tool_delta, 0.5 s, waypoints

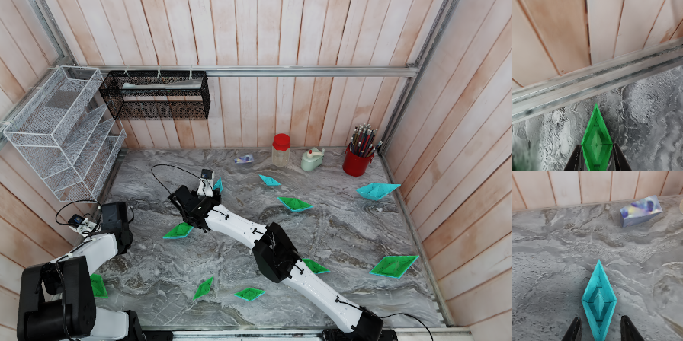R -162 839 620, 17 45 88, 98 0 -19, 32. L -505 827 411, -72 64 26, 34 -1 94, 19. Camera 901, 0 76 65, 100 1 0

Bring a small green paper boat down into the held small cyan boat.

R475501518501500501501 L476502529499500499499
